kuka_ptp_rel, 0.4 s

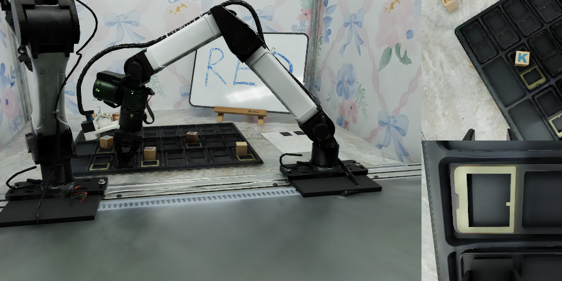R joints 73 133 105 -48 -3 -17, 137 178 22, 0 24 -97, 100 -1 0, 30. L joints 25 61 63 -68 23 52, 236 337 216, 50 -20 -84, -51 -85 -10, 27. Camera -756 90 373, 93 -15 -32, -16 -99 0

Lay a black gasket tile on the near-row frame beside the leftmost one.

R: PTP_REL {A1 0.06, A2 0.37, A3 0.53, A4 -0.47, A5 0.03, A6 0.02}
R: GRIP(43.3)
L: PTP_REL {A1 0.00, A2 0.00, A3 0.00, A4 0.17, A5 0.00, A6 -0.02}
L: GRIP(26.9)
